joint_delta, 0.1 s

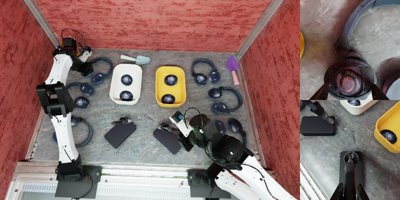R joints 44 47 51 -53 -4 -4, 166 -133 203, 42 49 -77, 76 -65 0, 16. L joints 9 145 131 -58 4 29, 561 374 43, 33 -3 -94, -35 -93 -9, 60. Camera -26 -18 901, 43 0 -90, 3 -100 1

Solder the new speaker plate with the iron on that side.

R501500500500500500484 L496391438535509502475
